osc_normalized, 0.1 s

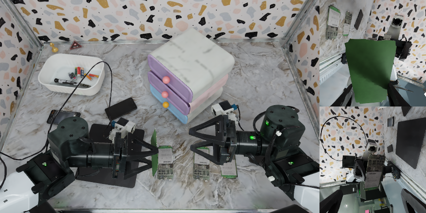R 188 -81 214, 9 99 -14, -10 -14 -99, 88. L 148 28 202, 4 -98 -21, 32 -19 93, 50. Camera 7 -5 697, 50 3 -87, 3 -100 -2

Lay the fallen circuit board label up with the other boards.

[-0.015, 0.040, -0.006, 0.058, 0.039, 0.004, -1.00, -0.013, -0.018, -0.025, -0.005, 0.025, -0.019, 0.82]
